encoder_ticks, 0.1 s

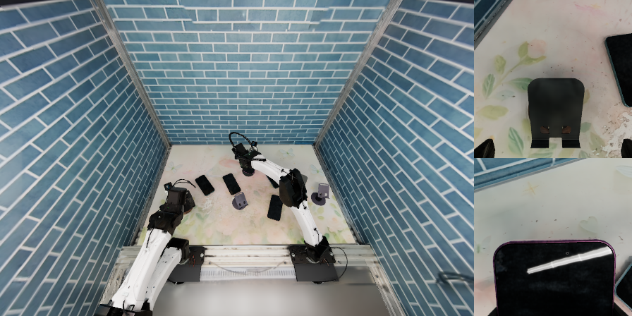R joints 38 137 121 -47 40 49, 509 -51 113, 66 -30 -69, -39 -92 2, 71. L joints -9 38 34 -49 -21 -29, 208 335 150, 62 28 -74, 45 -89 3, 93. Camera -115 51 871, 64 -1 -77, -1 -100 0
2479,3609,3424,1517,2500,2606,71,1947,2476,2433,1492,1804,1719,93

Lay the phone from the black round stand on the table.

2489,3421,3209,1518,2382,2579,58,1947,2476,2433,1492,1804,1719,93
